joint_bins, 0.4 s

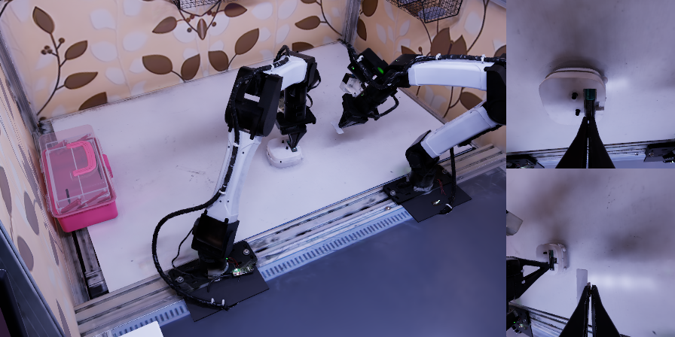R joints 23 58 38 -42 -6 39, 217 -190 103, 40 29 -87, -16 -91 -38, 1. L joints -55 129 111 -75 3 -45, 249 -50 64, -3 -1 -100, -16 -99 1, 0. Camera -621 516 950, 64 -33 -69, -45 -89 0

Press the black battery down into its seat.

128 128 128 128 128 128 0 128 128 128 129 128 128 0
